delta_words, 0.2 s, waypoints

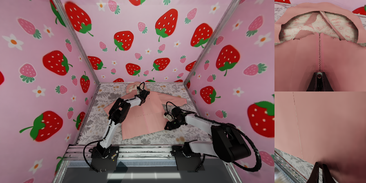R 252 776 217, -48 87 -10, 84 48 25, 8. L 13 757 562, -16 63 76, 98 -1 21, 11. Camera 799, 0 77 64, 100 0 0

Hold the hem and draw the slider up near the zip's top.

R right 2 down 7 away 7 tipaway 2 tipright 1 close 2 L left 11 down 6 away 40 tipaway 2 ccw 1 tipleft 2 close 11
